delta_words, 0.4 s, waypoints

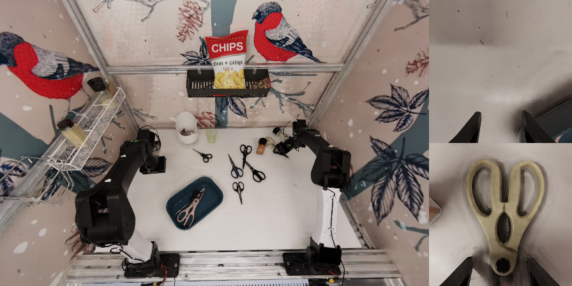R 375 781 608, -28 89 35, 80 2 60, 56. L -266 673 399, 0 98 22, 100 -2 8, 43. Camera 796, -1 77 64, 100 1 0

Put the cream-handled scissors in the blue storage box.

R close 56 L right 1 tipaway 0 open 1
